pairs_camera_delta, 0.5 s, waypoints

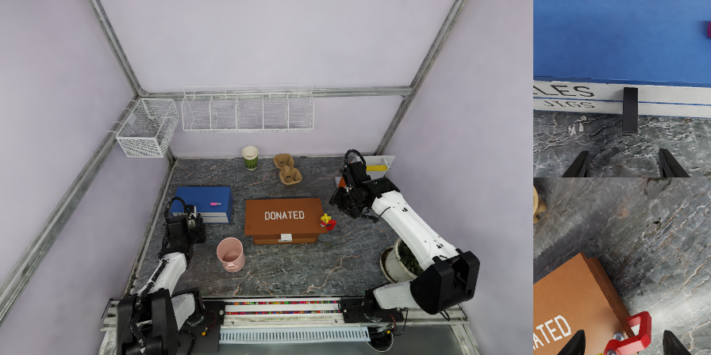R 273 107 815, -7 30 95, 84 53 -11, 57. L -285 205 895, -2 -14 99, 100 -5 2, 51. Camera 888, -1 -63 -77

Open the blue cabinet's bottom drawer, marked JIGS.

R: position x=-33 y=+24 z=-24 rotation rx=-16.8 ry=+6.5 rz=+7.9 grip=-1 | L: position x=+0 y=-6 z=+30 rotation rx=+0.2 ry=+0.9 rz=+2.1 grip=-1
